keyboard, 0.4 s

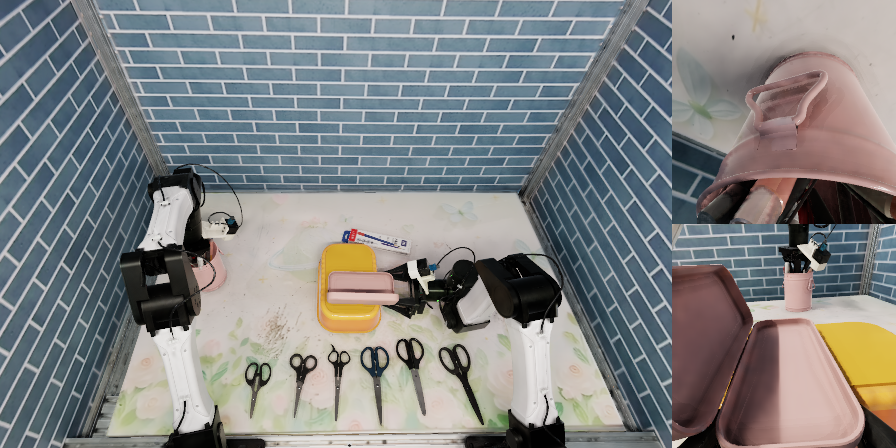R 141 820 474, -100 2 4, 4 2 100, 74. L -350 785 543, -19 98 -1, 50 9 -86, 18. Camera 887, 1 77 64, 100 -2 0

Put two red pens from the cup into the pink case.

R> x4 L> a8 r18 s8 i1 x5
